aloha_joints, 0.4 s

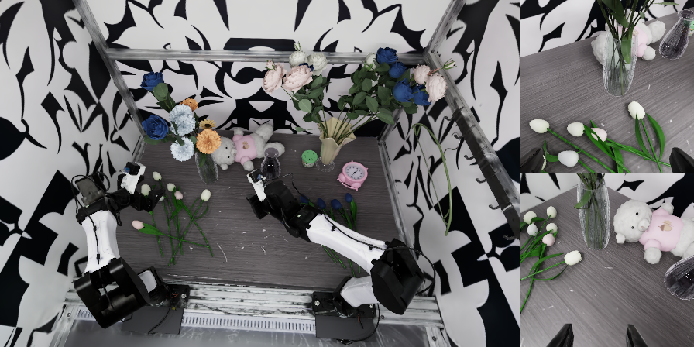R joints 49 79 54 -6 5 3, 291 2 209, 64 57 -52, 67 -74 0, 37. L joints 35 65 49 -32 52 44, 302 347 218, 76 -44 -47, -50 -87 0, 93. Camera -164 -40 997, 56 3 -83, 5 -100 0
[0.607, 1.133, 0.853, -0.566, 0.906, 0.759, 0.99, 0.847, 1.376, 0.936, -0.107, 0.090, 0.057, 0.40]

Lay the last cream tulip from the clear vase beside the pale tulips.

[0.617, 1.157, 0.840, -0.544, 0.889, 0.746, 1.00, 0.847, 1.376, 0.936, -0.107, 0.090, 0.057, 0.40]
